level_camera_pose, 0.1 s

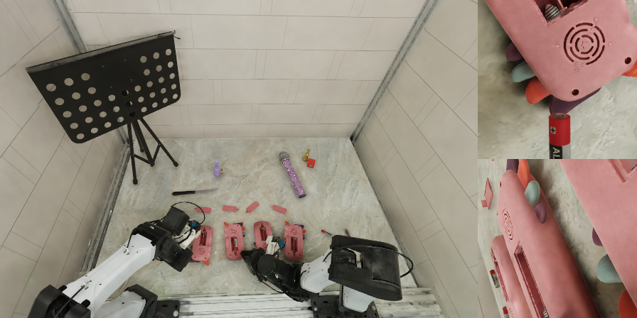R 45 870 278, -62 53 57, 39 85 -36, 0. L -158 838 248, 19 98 5, 83 -13 -54, 9. Camera 902, 2 78 63, 100 -3 0
R511718319438553557539585464000 L460710312519598505583487446009

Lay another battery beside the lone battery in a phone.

R511717319 L476706320512599504596489474000
